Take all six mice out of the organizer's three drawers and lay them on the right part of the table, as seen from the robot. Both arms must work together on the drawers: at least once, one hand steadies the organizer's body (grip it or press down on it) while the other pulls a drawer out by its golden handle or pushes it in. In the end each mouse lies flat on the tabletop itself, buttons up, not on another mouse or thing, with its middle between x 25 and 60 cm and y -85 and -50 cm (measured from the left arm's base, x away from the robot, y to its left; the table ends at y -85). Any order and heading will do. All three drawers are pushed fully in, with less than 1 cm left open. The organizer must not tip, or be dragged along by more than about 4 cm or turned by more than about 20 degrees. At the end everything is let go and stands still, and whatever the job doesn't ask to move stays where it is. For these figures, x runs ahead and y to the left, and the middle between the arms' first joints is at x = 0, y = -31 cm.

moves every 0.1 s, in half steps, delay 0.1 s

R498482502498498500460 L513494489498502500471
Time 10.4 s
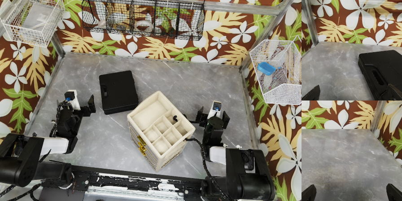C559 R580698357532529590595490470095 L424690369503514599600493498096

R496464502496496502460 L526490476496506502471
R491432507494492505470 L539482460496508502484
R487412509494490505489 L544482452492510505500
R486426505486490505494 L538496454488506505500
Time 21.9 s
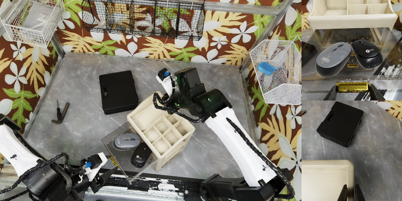C559 R515655344460576551579500561009 L472671288574536557561500421048

hold
hold
R502500500500500500526 L498500500502500500519
R500500500500500500526 L498500500502500500519
R502500500502500500516 L500500502502500500512
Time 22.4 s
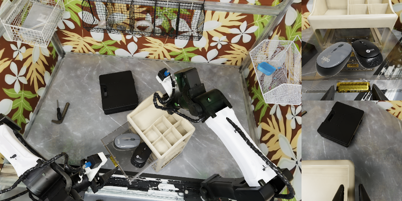C559 R515655344459576551579501561026 L471671288574536557562499421060

R504500502
R504500502
R504494502
R504494504 L495500494
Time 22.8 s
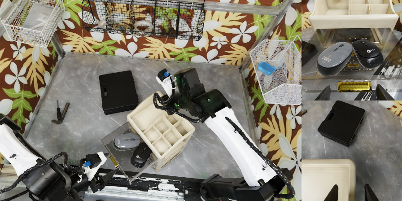C559 R515655343459576550579502562034 L471671288574536557562499421066

R502494504 L491498491
R502494504 L485498491502498502500
R502492504 L483494493500496504500
R502492502 L480490500500492504500
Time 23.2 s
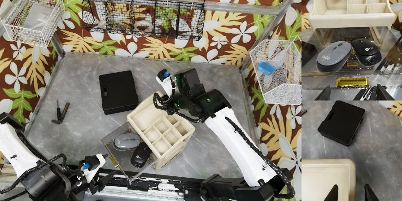C559 R515655343459576550579502562034 L470671286574535557561501421066

R502494502 L478490504499490506500
R500496502 L477488510499488508500
L477486516501486510500
L478486520499486512500
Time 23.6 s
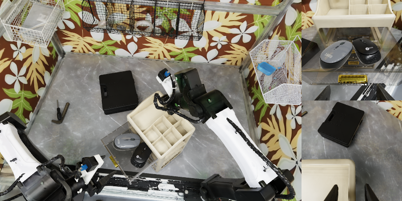C559 R515654343459575551579501562034 L469669286571538559564501423066

L480488520499486514500
L480492522499486516500
L482494522498486518500
R498488500 L482496524498484518500
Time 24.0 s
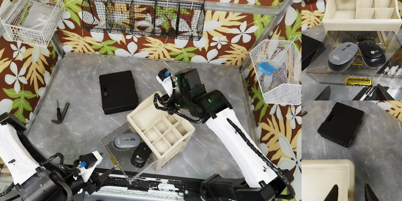C559 R515654343459575552579501561034 L467666288566540563568502427066

R498472498500498498500 L484496522496486518500
R495458494500494496500 L486496521498486520500
R491454489497490492500 L486496521496486520500
R486466477495482486534 L488496521496488520500
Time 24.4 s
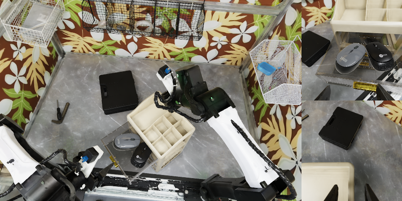C559 R515649344458573553578499562034 L466664291559544568574504433066

R485478469492476481534 L488496521496488522500
R480484460492468475517 L486496521496490522500
R478486454493464468500 L486496521496490524500
R475492448497460466500 L484496524494490525500
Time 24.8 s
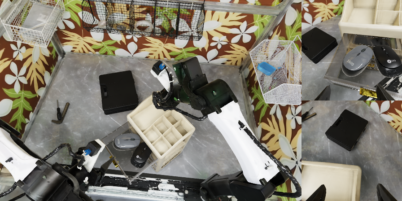C559 R511641341456575550570493571068 L466662294551549571579506439066

R477500444497458464500 L484494527494488527500
R481510441499456464500 L479488536491486529500
R481512441499454464500 L476486542487486531500
R480520437499454466500 L465482553481486534500
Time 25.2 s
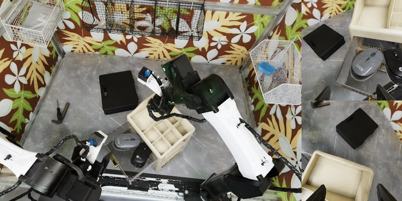C559 R505638333456579543550482585068 L465659300540555574584510447066

R478522438499454468500 L457480558477490536500
R490522455496466476500 L467490537481498530500
R488524455496466478500 L469492533478506528500
R484528451496462478500 L465494535476510528500
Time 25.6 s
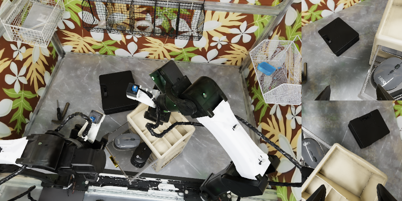C559 R501639325458584535528475593068 L459654311524564573589516457066

R474536436496454478500 L458488552474506524500
R472544430494450476500 L464484549474512518500
R474554430492448477500 L476488550473516514500
R478558428490448477500 L485490554473520510500
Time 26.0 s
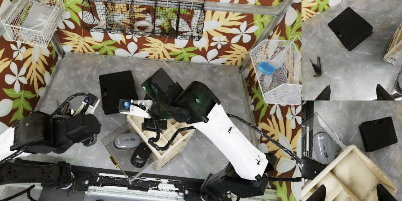C559 R497642317458586528505472596068 L449652321511574567589522461066

R480556432490450477500 L495494561475520508500
R484550433490454479500 L502496566476522506500
R489540445492462483500 L511500557480522504500
R492544451490466481500 L509496559482520500500
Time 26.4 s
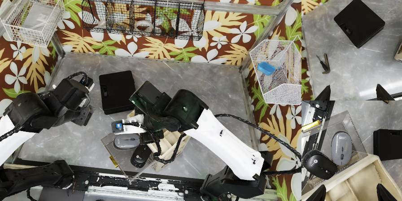C559 R493648308460590517479473594068 L443650333504582558589523460066

R494542454492468481500 L506492564486516497500
R496542454492468479500 L500490572488512495500
R498540460490474481500 L507496554490512495500
R503538464490476481500 L510498547490512495500
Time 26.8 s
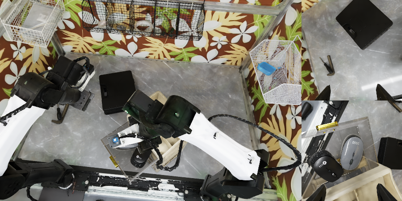C559 R491652302463592512463473589068 L440650344502586551588523458066

R505538465492476481500 L510496543492510495500
R505538463492476479500 L506494544493506495500
R505536465492480479500 L505502536492506495500
R507534471492484481500 L506502526492506495500
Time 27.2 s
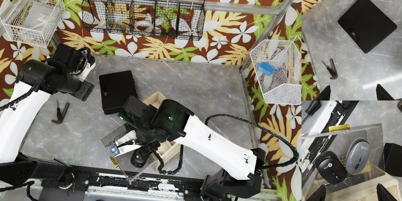C559 R490654299466594509453475584068 L439649352502588548587522456066

R512530479492488483500 L508502517493506495500
R514528479492488483500 L511500507493506493500
R514528477494486480500 L512502501495504492500
R512532475494484480500 L512500499495504492500
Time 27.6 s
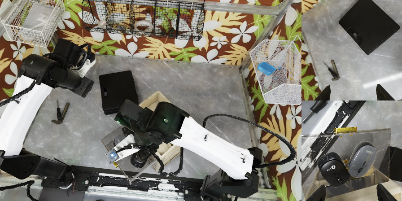C559 R489656297468594507447476581068 L438649355502588547587522455066

R512534475494484478500 L512502499495504492500
R514534477494486478500 L512502499495504494500
R514528481494490480500 L510502501495502494500
R517524484494494482500 L508502501497502494500
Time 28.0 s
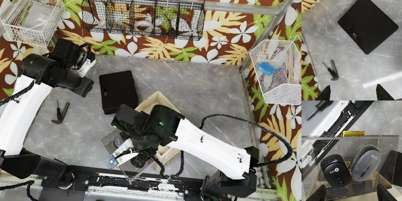C559 R489658294471595505440477577068 L438649355503589546586521454066

R517522488495496484500 L506502499
R517520490493498485500
R517520488493498485500
R517520488493498487500
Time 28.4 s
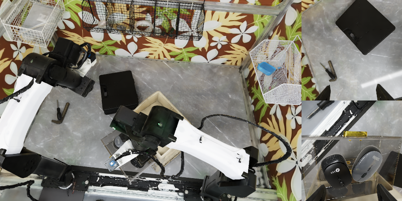C559 R489659294472596505438478576068 L439649355505589545587518453066

R513516491495498488500
R509510493495500492500
R506504495
R502502496
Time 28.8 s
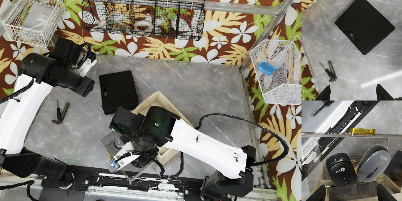C559 R491661293477597503437483576068 L439649355506589545587518453066

hold
R498496498
R498496500
R498496500
R498496500
R498496500
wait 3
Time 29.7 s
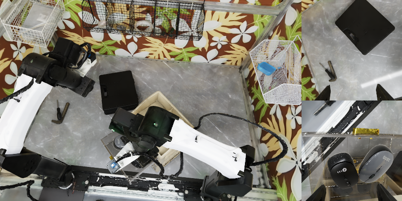C559 R491661293478598502437484576068 L439650355506589545587518453066

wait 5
R500506500500500498500
R500512498498500496500
R500518496495498494500
R500524496495498494500
R499528494495498492500
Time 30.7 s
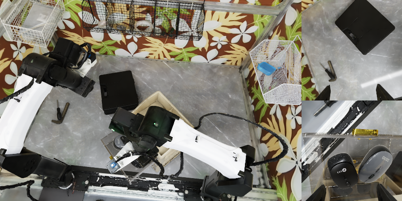C559 R491661292478597502437484576068 L439650355505589545587518453066

R501532494495498490500
R498528496495498492500
R498528496495498492500
R498530496495498492500
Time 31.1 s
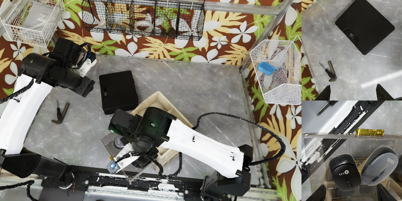C559 R491663292480598500436487576068 L439649355506589545587518453066

R500532496495498490500
R500534496495498490500
R500534496495498490500
R499534494493498491500
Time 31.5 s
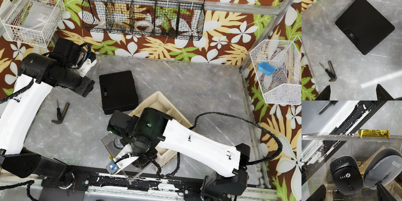C559 R491666291483599498436491576068 L439649355506589545587518453066

R499534494493498491500
R500534496493498491500
R502534496495498490500
R504534498495498490500
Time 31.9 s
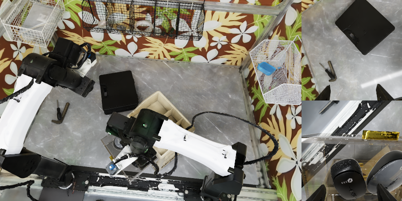C559 R491669291486599496435495576068 L439649355506589545587518453066

R504534498495498488500
R504534498495500488500
R504528496495498490500
R506528497495500490500
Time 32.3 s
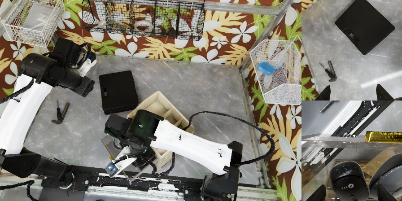C559 R491672291490599494435498576068 L439649355506589545587518453066

R506528497495500490500
R508534497493500489500
R508536497493500489500
R508534497493500489500
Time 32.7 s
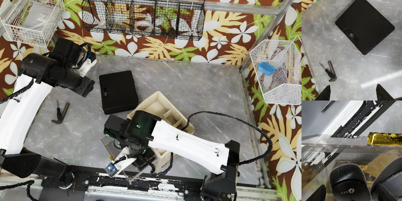C559 R491674290492599493435500576068 L439649355506589545587518453066

R508532499495500488500
R508532501495500488500
R510530501495502490500
R510526501495502492500
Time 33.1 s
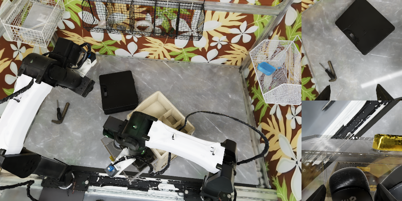C559 R491676290495599491435504576068 L439649355506589545587518453066

R508520501495500492500
R506516501497500494500
R506514501497500494500
R506512501
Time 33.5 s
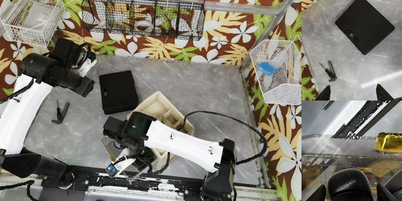C559 R492678290496599490436505576068 L439649355506589545587518453066

R506512501
R506512499
R506510499
R504506498
hold
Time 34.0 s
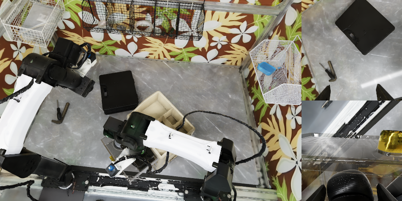C559 R492679290498599489436507577068 L439649355506589545587518453066

hold
hold
R502500498500500500460
R502500500500500500460
R502500500500500500460
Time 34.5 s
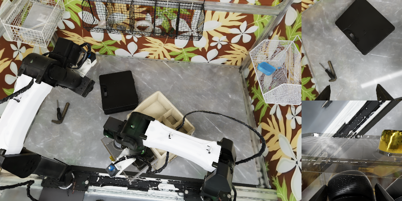C559 R492679290498599489436507577062 L439649355506589545587518453066

R502500500500500500460
R502500500500500500460
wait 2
R493488495500500504490
R485476489503500508490
R476462484503502512490
R468448481505502516490
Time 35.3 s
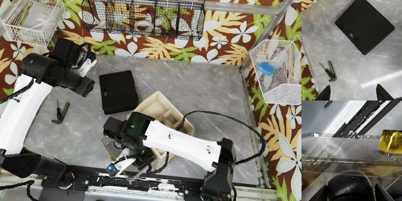C559 R492679290498599489436507577062 L439649355506589545587518453066

R464438479508502519490
R464436477510504521490
R474434482514504521490
R483428489516504523490
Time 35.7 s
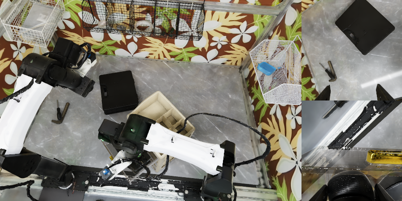C559 R487673287490599492435500576062 L439649355506589545587518453066

R494422497520504524490
R500414502523504528490
R502428504520504522490
R500446504514504517490
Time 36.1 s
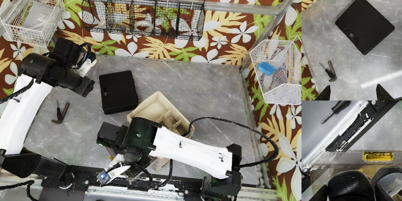C559 R486666285483598498435490576062 L439649355506589545587518453066

R497464506509504511490
R495472507509504509490
R494472505507504511490
R492472505507502511490
